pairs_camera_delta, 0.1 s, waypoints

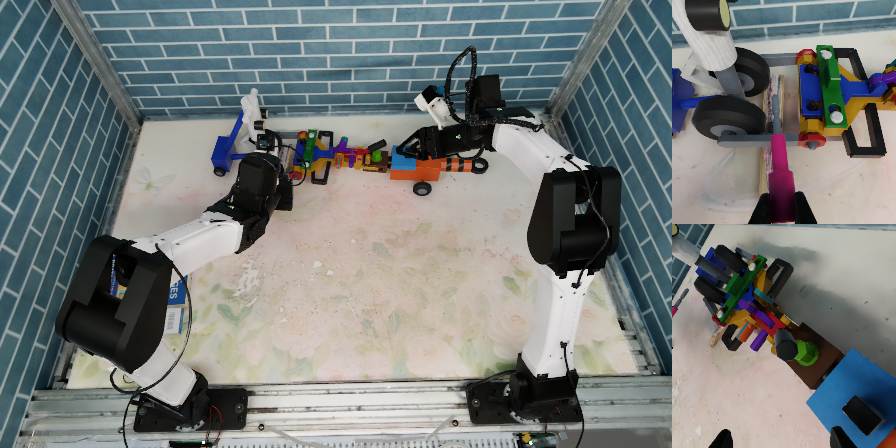R 158 -165 905, -76 6 65, 63 -20 75, 55. L -131 -95 887, 6 -42 91, 100 6 -4, 15. Camera 833, -1 -51 -86

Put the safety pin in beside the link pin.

R: position x=-15 y=+8 z=+3 rotation rx=-13.1 ry=-0.3 rz=-0.8 grip=+1 | L: position x=+54 y=+39 z=-30 rotation rx=+1.2 ry=+0.2 rz=+0.0 grip=-15
